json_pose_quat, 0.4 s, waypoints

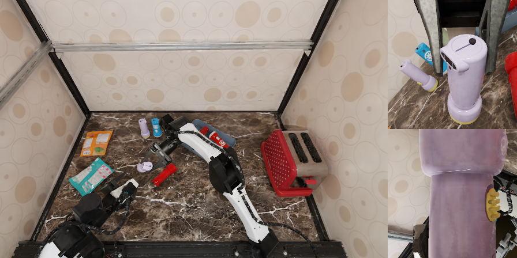R 284 126 172, -55 75 -37, -48 -64 -59, 40. L 221 181 177, 88 -41 -23, -46 -63 -63, 63. Camera -125 -51 885, 64 -1 -77, -2 -100 0
{"right": {"position": [0.284, 0.126, 0.172], "rotation": [0.410, -0.821, 0.101, 0.386], "gripper": 0.040}, "left": {"position": [0.221, 0.181, 0.177], "rotation": [0.081, -0.662, 0.422, -0.614], "gripper": 0.063}}

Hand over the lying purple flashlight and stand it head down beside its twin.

{"right": {"position": [0.284, 0.126, 0.178], "rotation": [0.413, -0.823, 0.095, 0.379], "gripper": 0.022}, "left": {"position": [0.228, 0.176, 0.185], "rotation": [0.080, -0.661, 0.421, -0.616], "gripper": 0.064}}
